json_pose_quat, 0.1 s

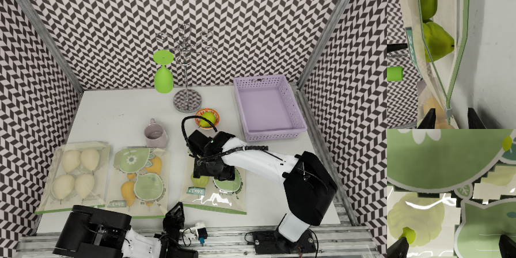R 218 -77 83, 6 0 -100, -11 -99 0, 94. L 116 50 35, 92 -23 -32, -31 6 -95, 35. Camera -88 -14 861, 55 0 -83, -2 -100 -2
{"right": {"position": [0.218, -0.077, 0.083], "rotation": [0.000, -0.998, 0.056, -0.029], "gripper": 0.094}, "left": {"position": [0.116, 0.050, 0.035], "rotation": [0.353, -0.506, 0.635, -0.465], "gripper": 0.035}}

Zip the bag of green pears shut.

{"right": {"position": [0.201, -0.089, 0.061], "rotation": [-0.029, -0.998, 0.062, 0.009]}, "left": {"position": [0.117, 0.044, 0.037], "rotation": [0.348, -0.509, 0.635, -0.466], "gripper": 0.030}}
